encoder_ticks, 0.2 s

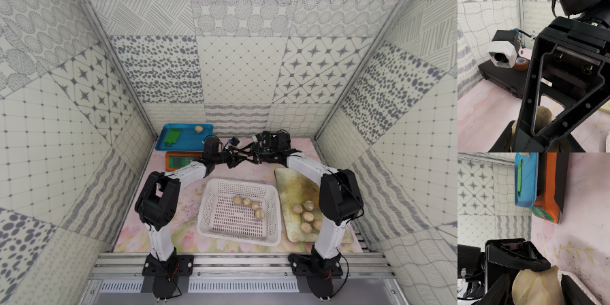R joints 18 112 84 -6 -55 53, 440 -16 192, 20 93 -33, 5 -34 -94, 55. L joints -25 111 74 15 41 15, 438 -13 187, 36 -89 -27, -93 -38 2, 42. Camera -46 60 799, 63 0 -77, 0 -100 0
2253,3327,3001,1982,1421,2646,55,1768,3310,2890,2214,2517,2221,42

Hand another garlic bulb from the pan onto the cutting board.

2253,3327,3001,1982,1422,2646,45,1769,3311,2893,2210,2518,2221,37
